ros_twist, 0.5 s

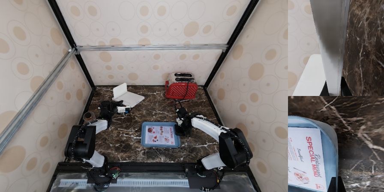R 216 -194 46, -1 14 -99, -4 -99 -14, 2. L 430 224 148, 86 -41 -31, -35 -4 -94, 14. Camera -125 48 884, 64 1 -76, 0 -100 0

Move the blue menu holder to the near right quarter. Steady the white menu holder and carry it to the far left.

right_twist: {linear: {x: 0.003, y: 0.003, z: -0.028}, angular: {x: 0.01, y: -0.02, z: -0.01}}
right_gripper: {position: 0.000}
left_twist: {linear: {x: 0.011, y: -0.002, z: 0.045}, angular: {x: 0.01, y: -0.28, z: -0.01}}
left_gripper: {position: 0.000}
